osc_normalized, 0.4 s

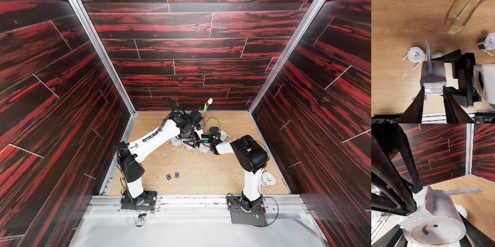R 328 47 159, 0 100 -2, 96 0 -27, 72. L 313 50 214, 37 -1 -93, 1 -100 1, 34. Camera -58 26 795, 63 4 -78, 5 -100 -1

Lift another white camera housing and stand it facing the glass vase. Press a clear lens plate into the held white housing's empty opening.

[0.004, -0.003, 0.008, 0.007, -0.014, -0.002, 0.35, -0.016, 0.000, -0.004, 0.007, 0.012, -0.006, 0.01]
